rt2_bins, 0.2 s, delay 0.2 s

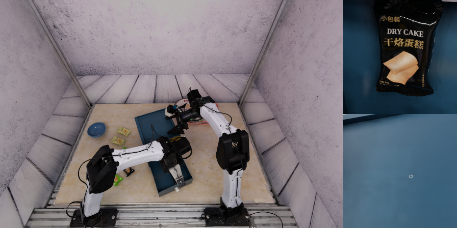R 375 -42 235, -8 85 -52, 99 12 3, 86. L 208 -62 82, 7 -11 -99, -41 90 -13, 14. Camera -126 -58 892, 66 0 -75, 0 -100 -1

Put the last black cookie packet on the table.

0 128 128 128 128 128 128 0 127 127 127 129 128 128 202
